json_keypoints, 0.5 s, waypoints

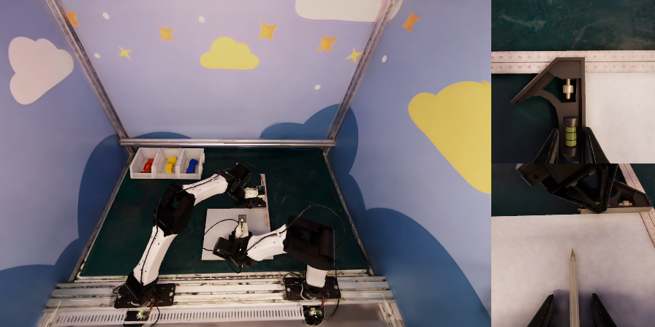R 218 -47 25, 79 -5 -62, -7 -100 -1, 34. L 353 -89 31, -1 -51 -86, -100 2 0, 27. Camera -156 -26 891, 67 -5 -74, -4 -100 3
{"right": {"points": [123.7, -41.5, 99.1, 219.7, -20.4, 25.2, 216.1, -74.3, 24.9]}, "left": {"points": [355.0, -28.3, 134.0, 330.1, -88.5, 30.6, 376.7, -89.5, 30.4]}}

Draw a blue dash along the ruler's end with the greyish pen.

{"right": {"points": [123.0, -41.6, 96.4, 216.4, -37.2, 20.5, 215.2, -57.2, 20.5]}, "left": {"points": [355.1, -29.0, 134.3, 343.5, -88.6, 30.4, 363.5, -89.1, 30.3]}}
